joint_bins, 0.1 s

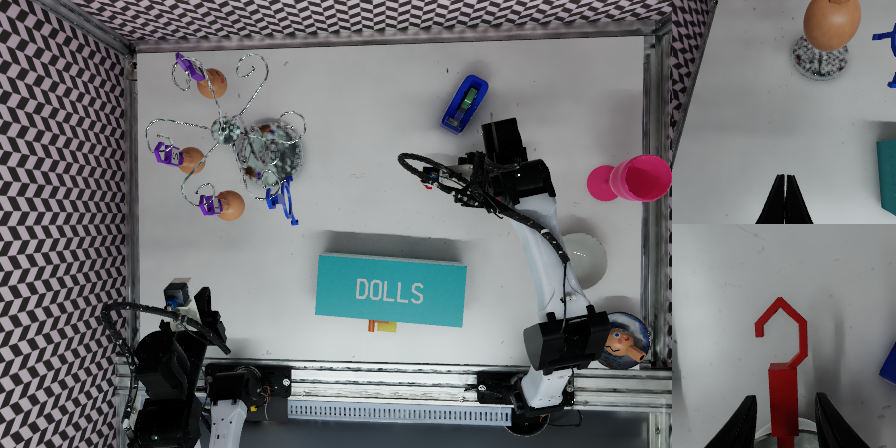R joints 11 127 109 -64 -20 -73, 439 -154 69, 4 35 -94, 100 -9 1, 41. L joints 7 43 51 -54 3 3, 229 323 213, 69 2 -73, 3 -100 0, 0. Camera 377 -4 1071, -2 10 -99, -1 -100 -10

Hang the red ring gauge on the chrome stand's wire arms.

128 128 128 128 128 128 109 127 128 128 128 127 128 0
